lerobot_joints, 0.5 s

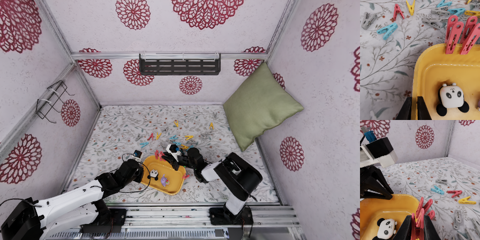R joints 39 98 27 59 -29 -4, 264 20 122, 35 92 -18, 93 -36 -1, 15. L joints -45 57 23 -15 -17 -20, 220 152 70, 65 -23 -72, -34 -94 0, 7. Camera -127 -61 883, 64 0 -77, -1 -100 0
{"right_j1.pos": 39.4, "right_j2.pos": 97.8, "right_j3.pos": 27.4, "right_j4.pos": 58.6, "right_j5.pos": -28.9, "right_j6.pos": -4.0, "right_grip.pos": 17, "left_j1.pos": -45.3, "left_j2.pos": 57.3, "left_j3.pos": 22.6, "left_j4.pos": -15.5, "left_j5.pos": -17.3, "left_j6.pos": -19.8, "left_grip.pos": 8}

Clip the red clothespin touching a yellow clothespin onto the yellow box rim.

{"right_j1.pos": 38.8, "right_j2.pos": 98.1, "right_j3.pos": 27.8, "right_j4.pos": 58.6, "right_j5.pos": -29.3, "right_j6.pos": -4.1, "right_grip.pos": 12, "left_j1.pos": -45.3, "left_j2.pos": 57.3, "left_j3.pos": 22.6, "left_j4.pos": -15.5, "left_j5.pos": -17.3, "left_j6.pos": -19.8, "left_grip.pos": 2}
